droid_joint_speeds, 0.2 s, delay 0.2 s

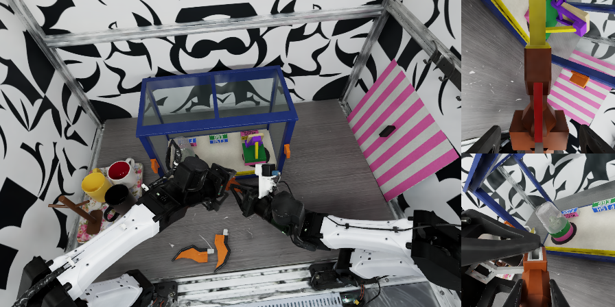R joints 59 70 27 32 18 41, 237 -3 217, 74 65 -17, 44 -66 -60, 25. L joints -45 72 54 -20 9 -95, 250 19 217, 44 -65 -61, 51 -38 77, 72. Camera -93 30 889, 56 -4 -83, -10 -99 -3

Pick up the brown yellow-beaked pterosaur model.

[0.00, 0.00, 0.00, 0.00, 0.00, 0.00, 1.00, 0.02, -0.30, 0.02, -0.32, 0.01, 0.01, 0.24]
